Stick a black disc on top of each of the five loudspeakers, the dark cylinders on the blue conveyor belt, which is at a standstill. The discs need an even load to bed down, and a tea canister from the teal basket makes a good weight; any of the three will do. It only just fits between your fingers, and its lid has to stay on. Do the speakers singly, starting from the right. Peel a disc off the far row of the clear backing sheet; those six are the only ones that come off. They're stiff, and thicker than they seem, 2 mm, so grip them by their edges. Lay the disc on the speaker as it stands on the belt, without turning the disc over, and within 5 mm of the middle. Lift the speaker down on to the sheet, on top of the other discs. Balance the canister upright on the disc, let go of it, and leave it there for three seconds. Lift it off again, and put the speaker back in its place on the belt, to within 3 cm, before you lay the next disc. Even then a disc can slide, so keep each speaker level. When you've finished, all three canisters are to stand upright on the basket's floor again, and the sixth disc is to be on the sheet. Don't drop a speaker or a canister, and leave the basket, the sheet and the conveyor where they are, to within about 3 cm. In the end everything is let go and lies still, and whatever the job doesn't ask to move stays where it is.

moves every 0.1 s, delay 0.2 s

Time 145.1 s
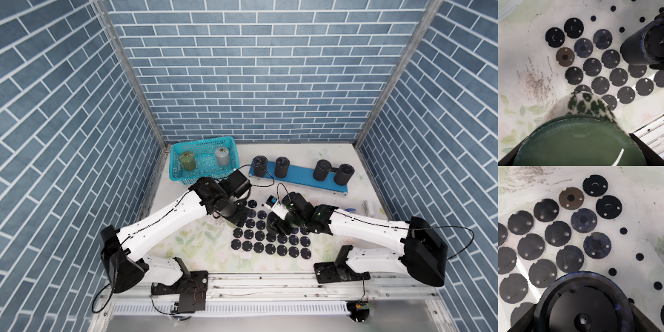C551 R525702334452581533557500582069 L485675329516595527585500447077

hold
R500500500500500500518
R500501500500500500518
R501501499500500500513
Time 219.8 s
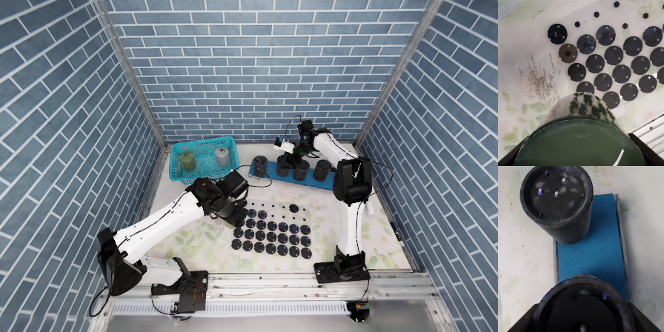C551 R539693405447583516531501595069 L483675328516595527585500448077

R497495500500497506490
R497494499500497506490
R497494499500497506490
R497494499500497506490
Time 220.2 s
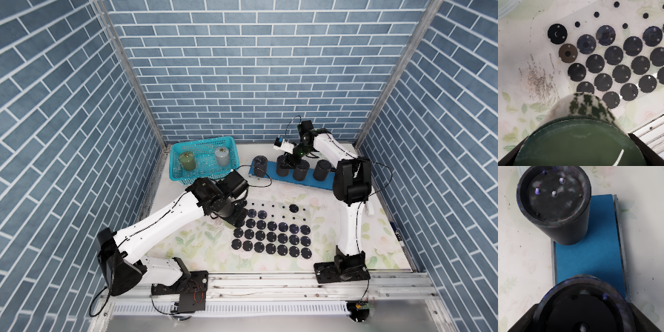C551 R539693406447583517531500595069 L483675328516595527585500448077

R497495499500498505490
R497496499500498504490
R497497499
R498498499
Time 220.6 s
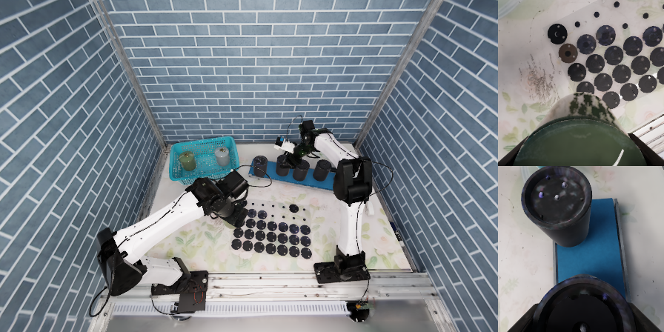C551 R539692405444581516529501596069 L483675328516595527585500448077

hold
hold
hold
hold
